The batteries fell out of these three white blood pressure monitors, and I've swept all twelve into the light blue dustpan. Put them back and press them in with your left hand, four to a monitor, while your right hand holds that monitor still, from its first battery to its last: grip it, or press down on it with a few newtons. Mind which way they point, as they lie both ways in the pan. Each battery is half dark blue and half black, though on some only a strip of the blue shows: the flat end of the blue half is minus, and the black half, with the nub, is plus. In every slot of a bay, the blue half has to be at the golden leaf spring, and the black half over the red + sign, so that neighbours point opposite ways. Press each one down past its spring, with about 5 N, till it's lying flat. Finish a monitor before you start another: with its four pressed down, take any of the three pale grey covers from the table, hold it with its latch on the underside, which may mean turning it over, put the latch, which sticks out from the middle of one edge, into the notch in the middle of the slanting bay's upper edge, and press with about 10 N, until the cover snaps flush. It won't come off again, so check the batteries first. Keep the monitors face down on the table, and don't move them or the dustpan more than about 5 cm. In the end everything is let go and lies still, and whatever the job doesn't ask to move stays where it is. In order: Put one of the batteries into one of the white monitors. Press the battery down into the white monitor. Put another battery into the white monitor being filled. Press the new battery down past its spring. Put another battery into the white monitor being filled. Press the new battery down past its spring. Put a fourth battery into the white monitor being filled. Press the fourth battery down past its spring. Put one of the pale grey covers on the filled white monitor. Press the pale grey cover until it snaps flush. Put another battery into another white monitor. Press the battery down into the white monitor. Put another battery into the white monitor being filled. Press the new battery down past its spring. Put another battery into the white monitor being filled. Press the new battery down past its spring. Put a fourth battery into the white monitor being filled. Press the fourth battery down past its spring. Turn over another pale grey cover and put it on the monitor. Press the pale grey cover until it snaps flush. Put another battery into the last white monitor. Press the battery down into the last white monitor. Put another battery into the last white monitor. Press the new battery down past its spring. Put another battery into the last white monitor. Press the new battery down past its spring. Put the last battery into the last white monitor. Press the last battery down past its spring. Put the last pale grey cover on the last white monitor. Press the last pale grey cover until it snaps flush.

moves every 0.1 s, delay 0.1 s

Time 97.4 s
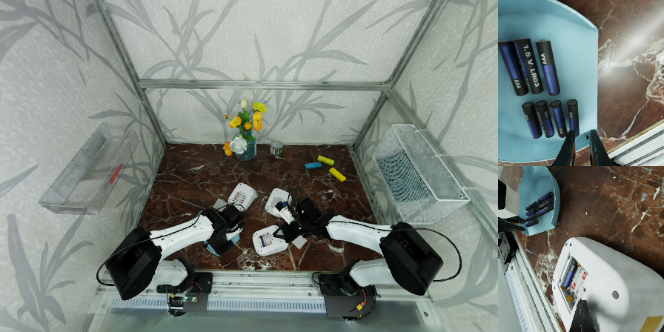C552 R525709325428570500559561553000 L472716314500600498568498427015

R510513498497503493500 L496501502
R510513498497503493500 L496501502
R510513497497503493500 L496501502
R510513498498503493500 L496501501
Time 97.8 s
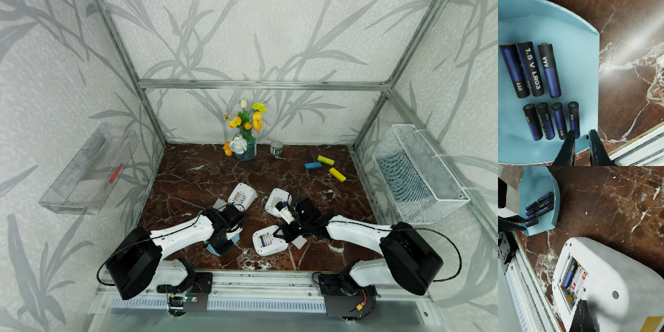C552 R525709325428570500559561553000 L472717315500600498568498427015

R510513497497503493500 L497501500
R510513497497503493500 L498501500
R510513498497503493500
R510513498497503493500
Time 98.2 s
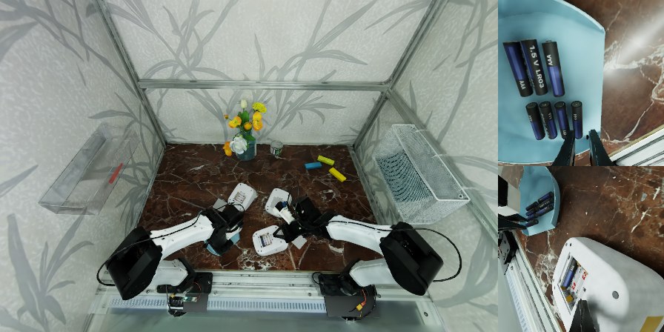C552 R525709325428570500559561553000 L471717315499600498569500427015

R510513498498503493500
R510513497497503493500
R510513498497503493500 L499501501500499500500
R510513497497503493500 L499502502
R510513498497503493500 L499503502
R510513497497503493500 L500503501
R510513498498503493500 L500503501
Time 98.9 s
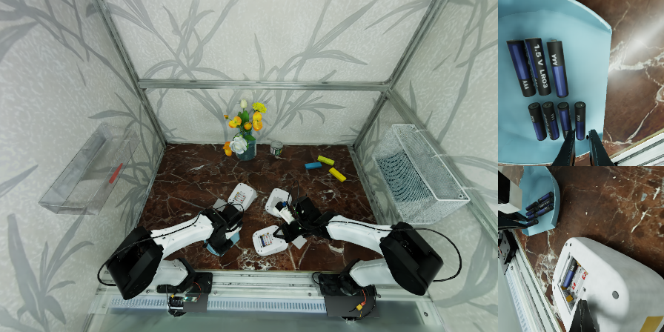C552 R525709325428570500559561553000 L471717315499600498570500428015

R510513497497503493500 L501503501
R510513498497503493500 L501505501
R510513497497503493500 L501506501
R510513497497503493500 L501508500
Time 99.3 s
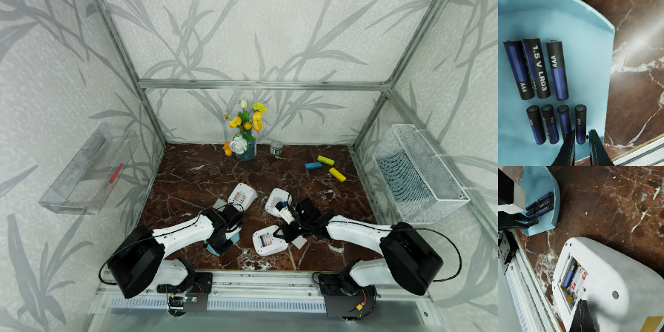C552 R525709325428570500559561553000 L470719315499600498570500429015

R510513498497503493500 L501508501
R510513497497503493500 L502506501
R510513497497503493500 L502503502
R510513498497503493500 L502500502
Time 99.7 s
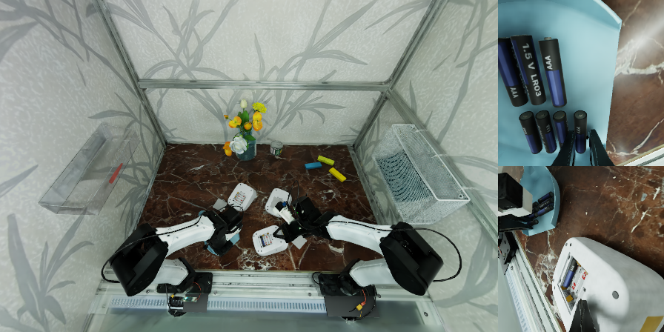C552 R525709325428570500559561553000 L470721315498600498570500429015

R510513497497503493500 L502500501
R510513498497503493500
R510513498497503493500
R510513498497503493500
R510513497497503493500
R510513497497503493500
R510513498497503493500
R510513498497503493500
R510513498497503493500
R510513498497503493500
R510513497497503493500 L500500500500500500486
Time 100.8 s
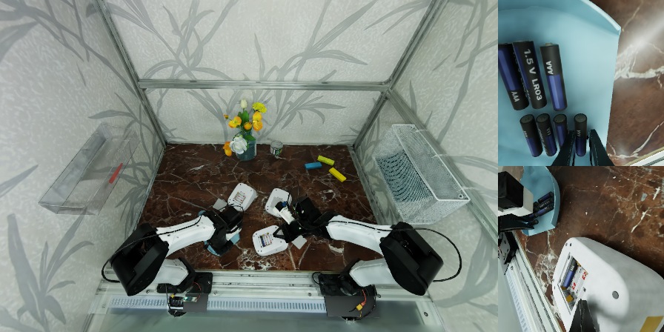C552 R525709325428570500559561553000 L471721315499600498570500429015

R510513497497503493500 L500500500500500500486
R510513498497503493500 L500500500500500500491
R510513498498503493500 L500500500500500500491
R510513497497503493500 L500500500500500500491
R510513497497503493500 L500488500
R510513498497503493500 L500475500
R510513498497503493500 L503455502501503499491
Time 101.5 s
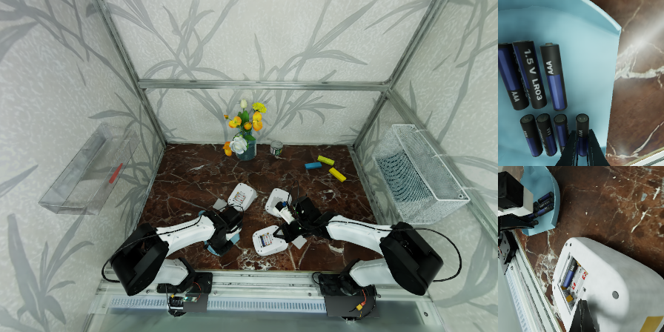C552 R525709325428570500559561553000 L470721315498600498570500429010

R510513497497503493500 L506440503502506498491
R510513497497503493500 L515447502503521497507
R510513498497503493500 L520462498503536498500
R510513497497503493500 L525481496503547498500
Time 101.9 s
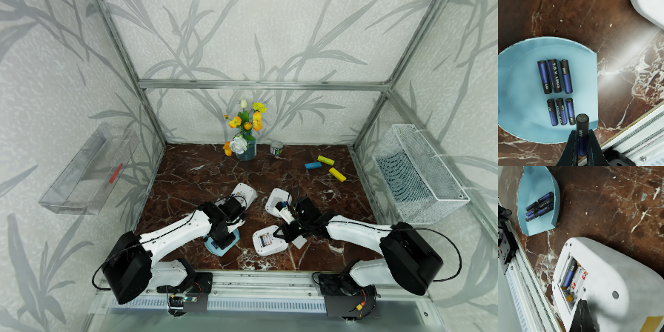C552 R525709325428570500559561553000 L475705318503600503563501422010

R510513497497503493500 L529490500505552497500
R510513498497503493500 L534494505506555496500
R510513498497503493500 L539494508508556493500
R510513498497503493500 L543493511510557492500
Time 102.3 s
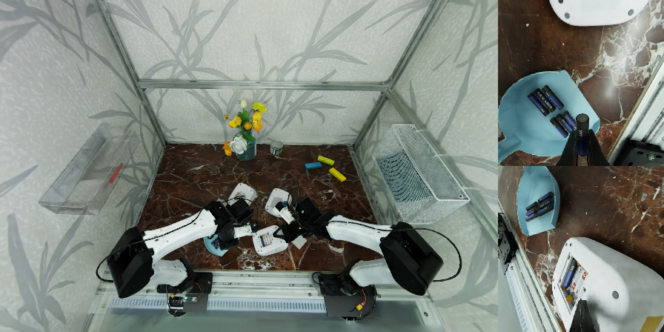C552 R525709325428570500559561553000 L482703317504600504518503402010

R510513497497503493500 L546494511511558491500
R510513497497503493500 L548495510512558490500
R510513498497503493500 L549496510513558490500
R510513497497503493500 L549496509514558490500
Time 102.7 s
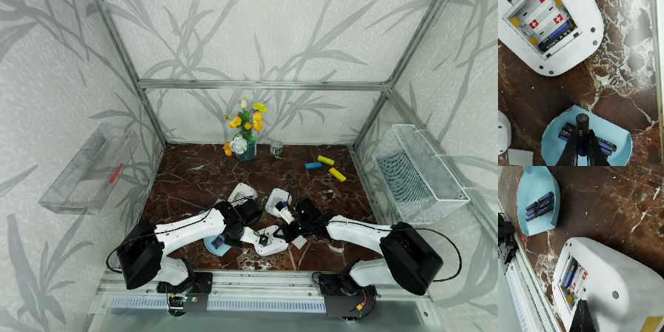C552 R525709325428570500559561553000 L492704320512599508465511407010

R510513497497503493500 L551496509514559490500
R510513498497503493500 L552498508514557490500
R510513497497503493500 L552500507514556490500
R510513497497503493500 L547506503512545490500
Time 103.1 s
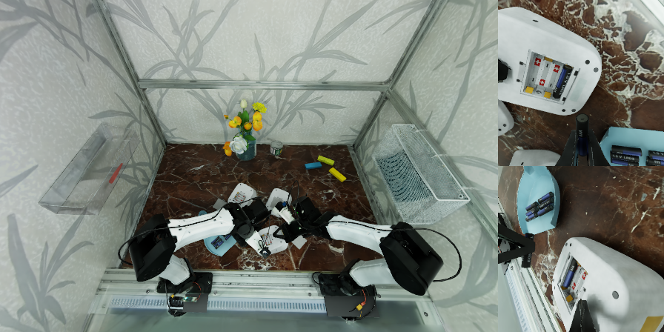C552 R525709325428570500559561553000 L503707322520597510423522441010

R510513497497503493500 L543509500509534491500
R510513497497503493500 L532507499505521492500
R510513498497503493500 L522506498502512493500
R510513498497503493500 L514503499501507494500
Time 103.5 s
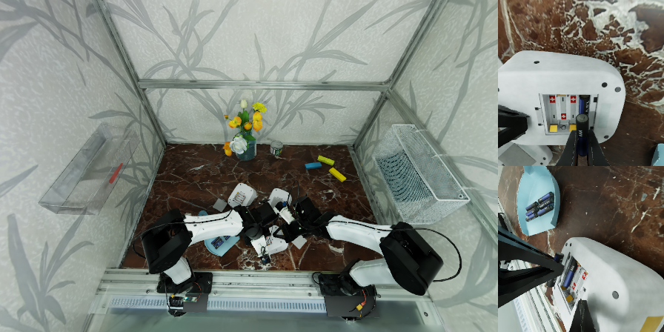C552 R525709325428570500559561553000 L512711323527596510409529469010

R510513497497503493500 L510504497500505495500
R510513497497503493500 L508505496498504496500
R510513498497503493500 L507504495498503497500
R510513498497503493500 L507502495498502497500
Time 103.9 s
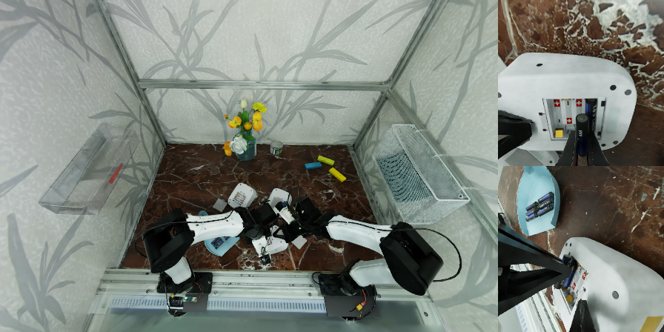C552 R525709325428570500559561553000 L514713323529595512409531473010

R510513498497503493500 L506501495498502497500
R510513497497503493500 L506501495498502497500
R510513497498503493500 L505500495498502497500
R510513497497503493500 L505500495497502497500
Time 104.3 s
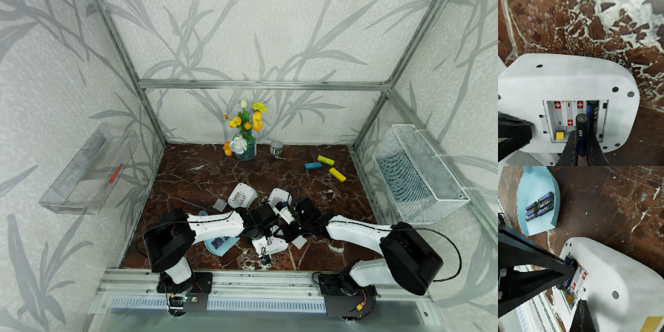C552 R525709325428570500559561553000 L514713323530595512409532473010

R510513498497503493500 L504500495498502498500
R510513497497503493500 L503500496498502498500
R510513497497503493500 L502500498
R510513497497503493500
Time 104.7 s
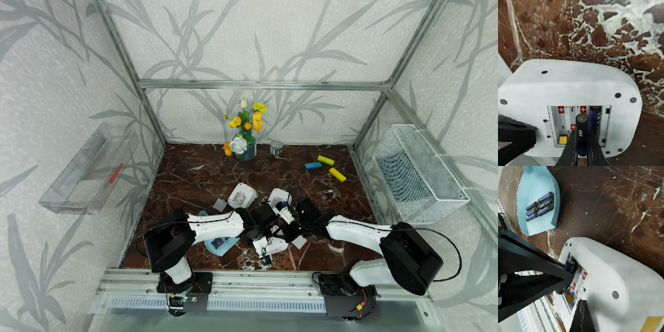C552 R525709325428570500559561553000 L515713322532594510409533474010

R510513498497503493500
R510513497497503493500
R510513498497503493500
R510513497497503493500
R510513498498503493500 L500500500500499500514
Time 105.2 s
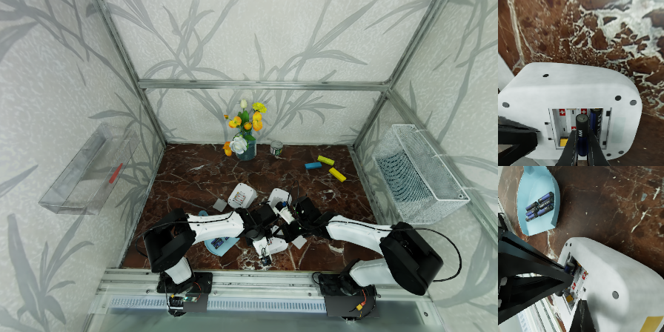C552 R525709325428570500559561553000 L515713322533594509409534475010

R510513497497503493500 L500500500500499501506
R510513498497503493500
R510513498497503493500 L499500501500499500495
R510513498498503493500
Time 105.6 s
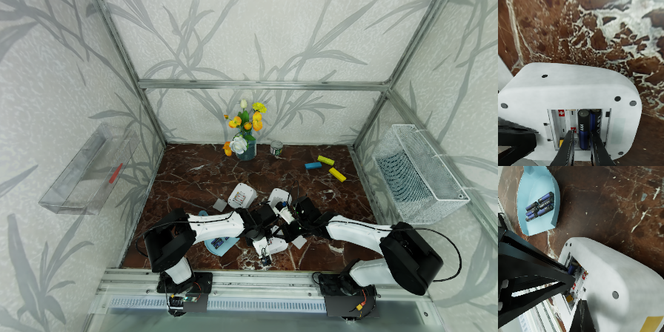C552 R525709325428570500559561553000 L515713322532594508409533475016

R510513497498503493500
R510513497497503493500
R510513498497503493500
R510513498497503493500
R510513497497503493500 L500499501501500500493
R510513497497503493500 L500499500501500500493
R510513497497503493500
R510513498497503493500
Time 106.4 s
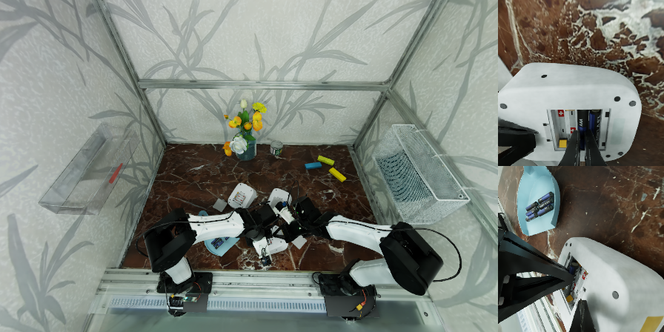C552 R525709325428570500559561553000 L515714322532594508409533475007

R510513498498503493500
R510513498498503493500
R510513497497503493500 L500502501500500501500
R510513498497503493500 L500505500499500502500
R510513497497503493500 L499509499498500503500
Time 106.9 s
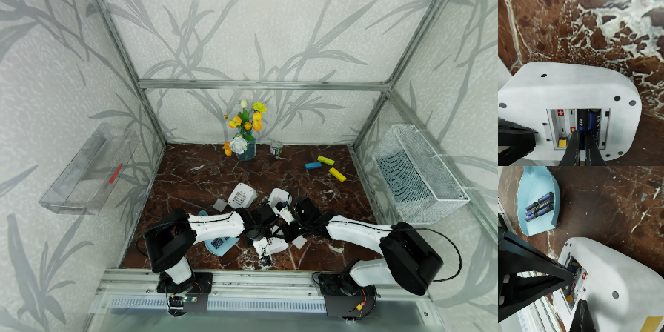C552 R525709325428570500559561553000 L515714322532594509409533474006

R510513497497503493500 L499514498498500504500
R510513498497503493500 L499513499498500504500
R510513497497503493500 L499512499498500504500
R510513497497503493500 L499512499498500504500
R510513498497503493500 L499512498498500504500
R510513498498503493500 L499511498498500504500
R510513497497503493500 L499511498498500504500
R510513498497503493500 L499511498498501504500
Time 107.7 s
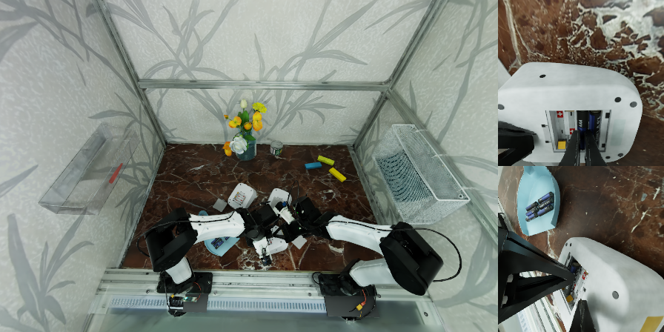C552 R525709325428570500559561553000 L515714322531595508409532474006

R510513497497503493500 L498510498498501503500
R510513497497503493500 L498508498
R510513497497503493500 L498508498
R510513497497503493500 L498508498
R510513497497503493500 L498508498
R510513498497503493500 L498508498
R510513498497503493500 L498508498
R510513497497503493500 L498508498
R510513497497503493500 L498508498
R510513498497503493500 L498508498
R510513497497503493500 L498508498
R510513497497503493500 L494496497
R510513497497503493500 L490483496
R510513498497503493500 L480468495497493503508
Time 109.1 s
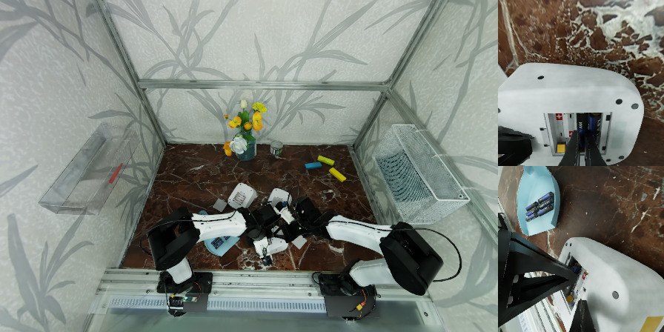C552 R525709325428570500559561553000 L515715322530595508409531474006

R510513498497503493500 L472453494495485502508
R510513498497503493500 L467456495493470501505
R510513497497503493500 L463469498490457502500
R510513497497503493500 L458486498487447505500
